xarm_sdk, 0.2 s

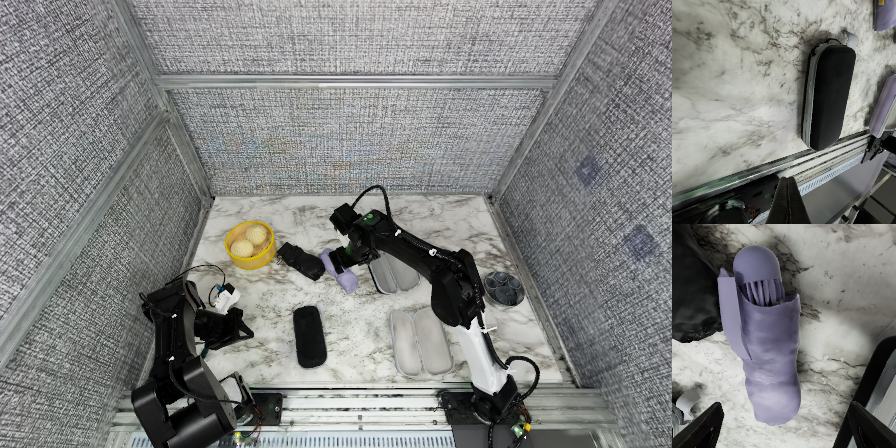R 376 22 86, 16 15 -98, 44 -89 -6, 90. L 148 289 119, 10 -56 -82, 15 -81 57, 0. Camera -123 68 887, 64 0 -77, 0 -100 0
right.set_servo_cartesian([376.0, 22.0, 86.3, -176.4, -12.2, 25.5])
right.set_gripper_position(826)
left.set_servo_cartesian([148.3, 288.8, 118.9, 145.2, 0.1, 10.7])
left.set_gripper_position(0)

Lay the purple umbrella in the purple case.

right.set_servo_cartesian([383.4, 29.9, 101.2, -174.2, -15.5, 26.4])
right.set_gripper_position(836)
left.set_servo_cartesian([148.2, 288.7, 119.0, 145.2, 0.1, 10.7])
